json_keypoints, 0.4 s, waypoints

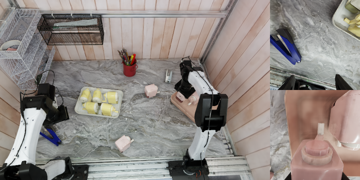R 394 -335 86, 12 -13 -98, -78 -62 -2, 54. L 217 330 168, 17 6 -98, 34 -94 0, 66. Camera -125 -12 932, 55 -3 -83, -4 -100 1
{"right": {"points": [379.1, -320.0, 203.9, 422.8, -312.3, 86.4, 364.7, -358.2, 85.1]}, "left": {"points": [195.9, 322.9, 285.6, 231.2, 289.5, 167.8, 202.0, 370.2, 167.4]}}

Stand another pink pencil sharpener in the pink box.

{"right": {"points": [376.9, -322.3, 177.4, 428.1, -308.4, 60.0, 355.3, -367.2, 58.7]}, "left": {"points": [195.1, 323.4, 284.9, 231.2, 290.0, 167.2, 201.1, 371.2, 166.8]}}
